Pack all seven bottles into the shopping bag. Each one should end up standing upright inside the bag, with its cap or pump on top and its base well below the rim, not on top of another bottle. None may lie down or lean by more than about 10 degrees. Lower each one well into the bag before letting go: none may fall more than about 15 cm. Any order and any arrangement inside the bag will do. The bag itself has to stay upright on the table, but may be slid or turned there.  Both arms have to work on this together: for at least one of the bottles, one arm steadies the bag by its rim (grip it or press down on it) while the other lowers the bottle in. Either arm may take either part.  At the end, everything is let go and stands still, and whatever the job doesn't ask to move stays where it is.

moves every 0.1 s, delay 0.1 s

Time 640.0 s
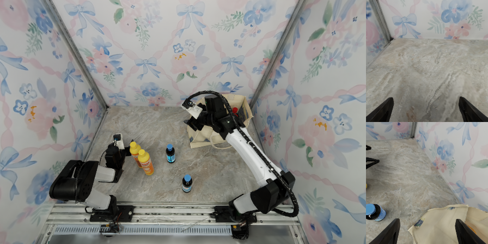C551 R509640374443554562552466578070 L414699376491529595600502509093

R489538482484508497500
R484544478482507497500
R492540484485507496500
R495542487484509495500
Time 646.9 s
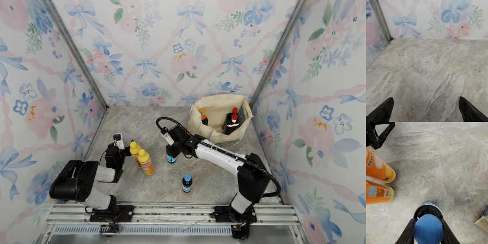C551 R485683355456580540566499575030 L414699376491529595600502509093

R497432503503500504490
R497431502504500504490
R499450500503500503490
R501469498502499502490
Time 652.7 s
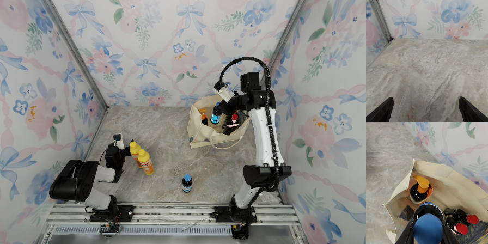C551 R546630382459571557567481572030 L414699376491529595600502509093

R500520501493493502490
R500520502493494502490
R500521503493495502490
R500522503492495502490
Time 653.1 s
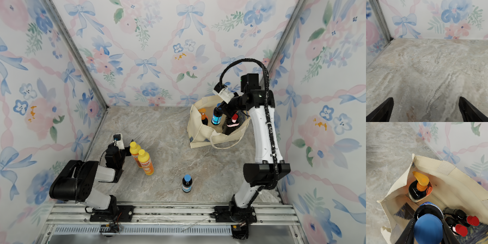C551 R547633383458572555563480575030 L414699376491529595600502509093

R500521502492495502490
R501521503492495503490
R500519502492496503490
R499515500493496503490
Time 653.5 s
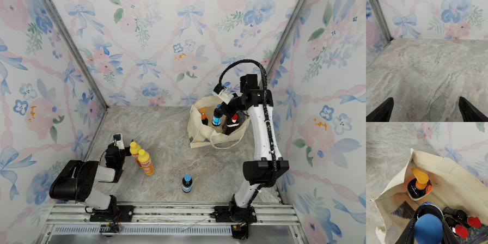C551 R548636384458574553562480576030 L414699376491529595600502509093

R498513498493497504490
R497511497494497504490
R497510497494497504490
R497510497494497504490
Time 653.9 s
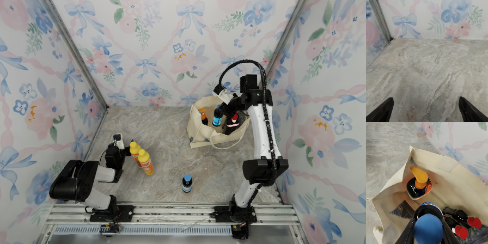C551 R549637384458574552561481577030 L414699376491529595600502509093

R498510498494498504490
R498508498495499503490
R498503498
R499499498
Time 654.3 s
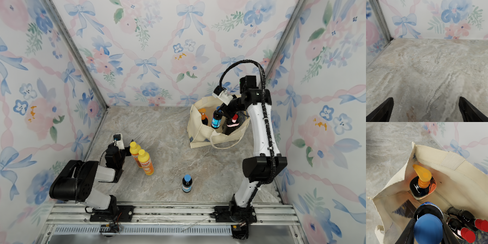C551 R548640384455576547560486579030 L414699376491529595600502509093

R499498498
R500497499
R500498500
R500498500
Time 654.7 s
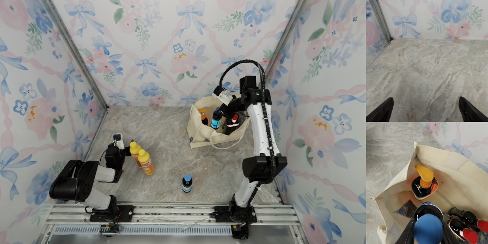C551 R548640384454576546560488579030 L414699376491529595600502509093

R500497500
R500497500
R501497500
R500498500
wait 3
R501508502500495499490
R501517503499489498490
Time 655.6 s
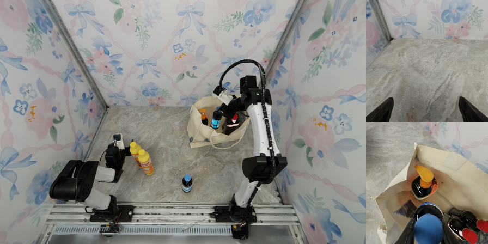C551 R548640384454575547560487579030 L414699376491529595600502509093

R504531508497485498490
R506544513495483498490
R506551515494482499490
R504551513495482500490
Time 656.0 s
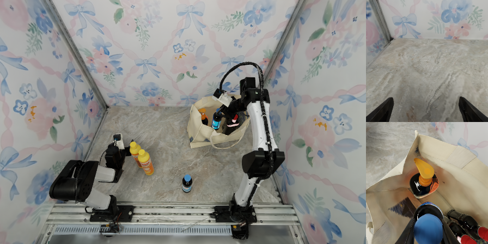C551 R550647387451577540550488585030 L414699376491529595600502509093

R501549509495481501490
R498546506496482503490
R497536502496485503490
R496533500496487504490
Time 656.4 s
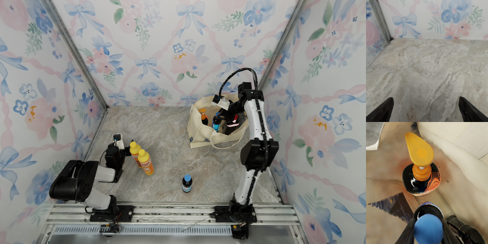C551 R552660392447579530537490592030 L414699376491529595600502509093

R495529499496489504490
R495528498495490505490
R495527497494491505490
R496525496494493505490
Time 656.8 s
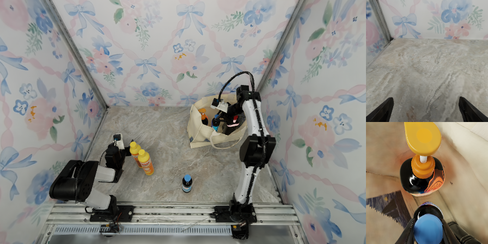C551 R552667394443579525528490595030 L414699376491529595600502509093

R496522495494494504490
R496518494494495504490
R495518494494495505490
R495520494493496505490
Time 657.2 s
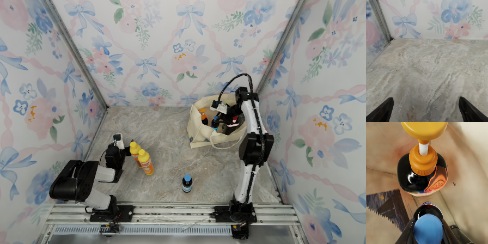C551 R552671395442578522524491597030 L414699376491529595600502509093

R496519494493496505490
R496517493493497504490
R496514493493497504490
R496511492494498504490
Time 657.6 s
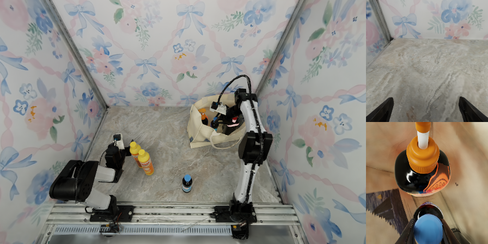C551 R552674395441578520522492597030 L414699376491529595600502509093

R496509492494498504490
R496508492494499504490
R496508492494499504490
R497508492494499504490
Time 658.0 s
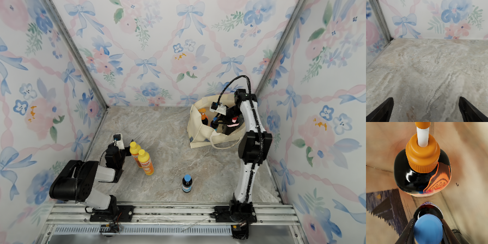C551 R551674396440578519521492597030 L414699376491529595600502509093

R498507492494499503490
R499506493495499502490
R499504495497500501490
R499501497
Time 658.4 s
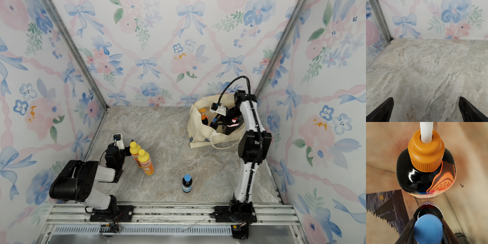C551 R551676394438577516520496598030 L414699376491529595600502509093

hold
R500496500
R500496501
R500496501
R500496501
R500496501
R500496500
R500496500
R500496500
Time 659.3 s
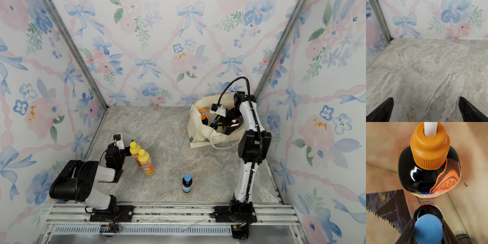C551 R551677394438577514520498598030 L414699376491529595600502509093

R500495500
R500496500
R500496500
R500496500
R500496499
R500496500
R500498500
hold
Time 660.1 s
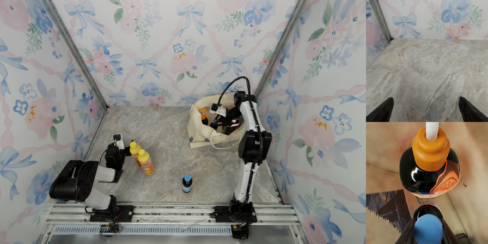C551 R551676394438577515520497598030 L414699376491529595600502509093

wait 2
R499508500499497501490
R498515501499494502490
R498520501499494502490
R499525502498494503490
R499528502497495502490
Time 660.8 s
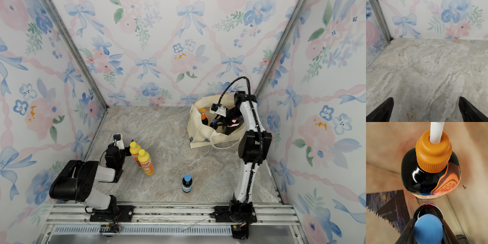C551 R550676393437576515518495598030 L414699376491529595600502509093

R500530501496497502490
R500529501495498501519
R500525502496498501519
R501520503497498501518
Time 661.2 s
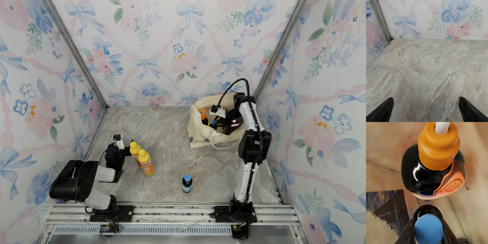C551 R550678393435575514516495599039 L414699376491529595600502509093

R503522502496498499500
R505524501495499498500
R506525501495499497500
R506525501494499497500
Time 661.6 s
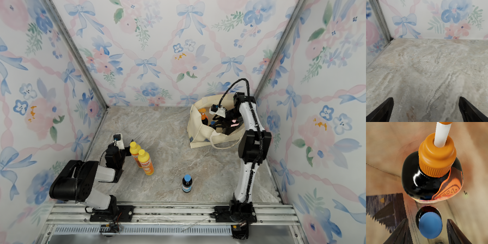C551 R549678394433573514515494599048 L414699376491529595600502509093

R506512502497501496500
R506494502501503495500
R504476500506504495500
R503467498508505495500
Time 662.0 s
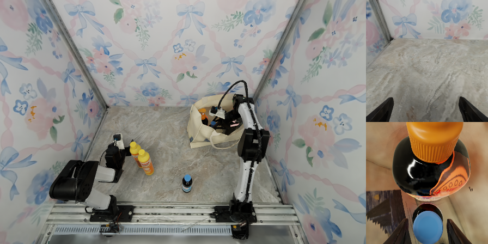C551 R550683395434574512514497599048 L414699376491529595600502509093

R503454495510509495500
R503446492512511495500
R500437483512515495500
R499432477511518496500
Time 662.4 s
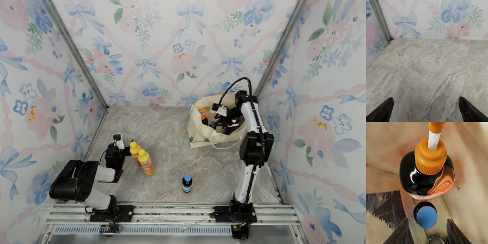C551 R551672393438575522520488597048 L414699376491529595600502509093

R495435468509520498500
R489439462507519501500
R485455460503516502500
R484467464500514503500
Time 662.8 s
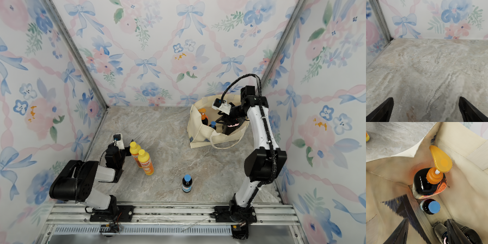C551 R549653383444573538535479591048 L414699376491529595600502509093

R485481467497514503500
R485489468495514503500
R484494465494513503500
R482494463495512504500
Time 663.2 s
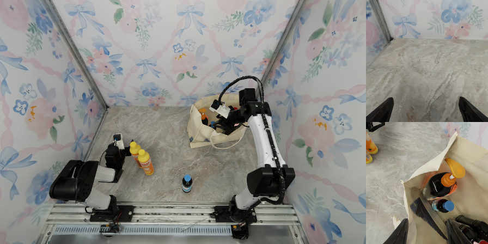C551 R543648371445573541544484588048 L414699376491529595600502509093

R485495469496510503500
R484498470496509503500
R483502470496509503500
R486504474496508502500
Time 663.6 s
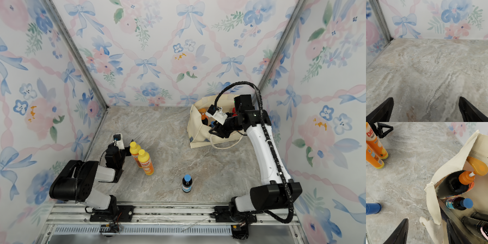C551 R537648360445574539550492586048 L414699376491529595600502509093

R485504472497507502514
R484504473497507502514
R481510467496506502508
R480510467496505502513
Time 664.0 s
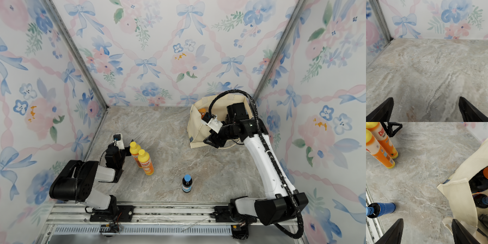C551 R531652350445576534552500586062 L414699376491529595600502509093

R481511468497505502513
R481512470497505503507
R487508480499506502500
R487509481499506502500
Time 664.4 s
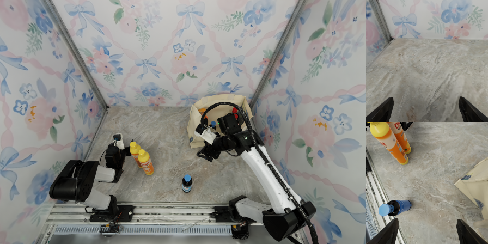C551 R524657337444578527551507586074 L414699376491529595600502509093

R487509482500505502500
R486511480500503502500
R489508484501504502500
R492503492502505502500
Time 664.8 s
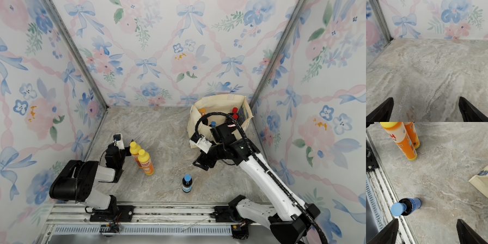C551 R519662329444580522550512586074 L414699376491529595600502509093

R494502495503504502500
R495502496503504501500
R495502495503503501500
R495501496503502502500
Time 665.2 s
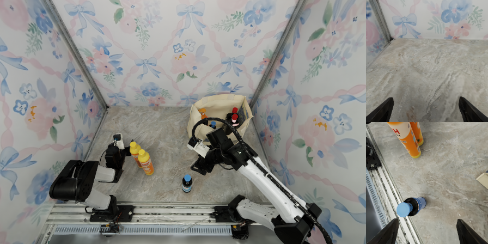C551 R517665325444581520550513586074 L414699376491529595600502509093

R496500497504502502500
R497500497504502502500
R496500497504502502500
R496499497504502502500
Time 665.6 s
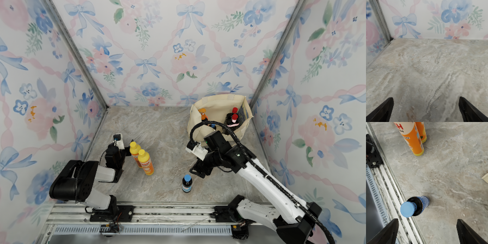C551 R516667323444581518549514586074 L414699376491529595600502509093

R497498500504503502500
R499497502504503502500
R500496504504503502500
R500496504504503502500
